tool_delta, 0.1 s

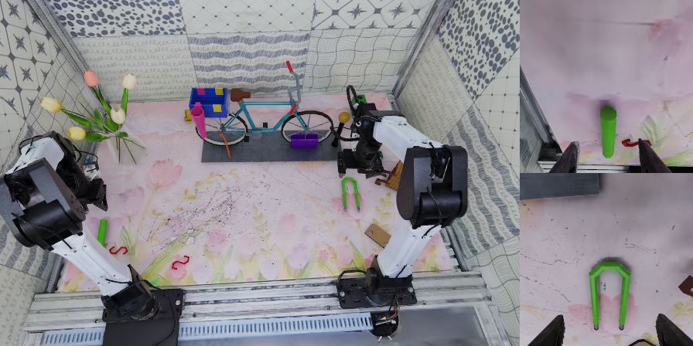R 285 789 465, 0 100 -1, 100 0 -5, 73. L -486 790 355, 2 98 -22, 99 1 14, 47. Camera 858, -1 86 51, 100 1 0

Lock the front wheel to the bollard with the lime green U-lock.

R501499500500500500499 L491502501498495499501
